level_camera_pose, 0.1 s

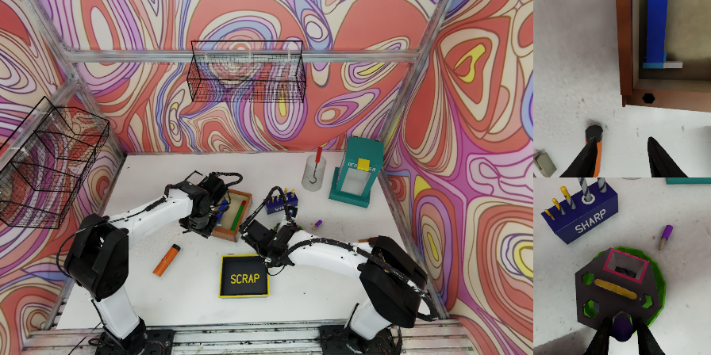R 65 777 389, 21 77 61, 94 0 -33, 26. L -221 785 432, -22 96 20, 91 27 -32, 43. Camera 874, 0 77 64, 100 0 0
R516694347521577561594500467026 L445696358478596520591527468043

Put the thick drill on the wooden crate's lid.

R517695347522577560594499467015 L439693354490595528592520467044
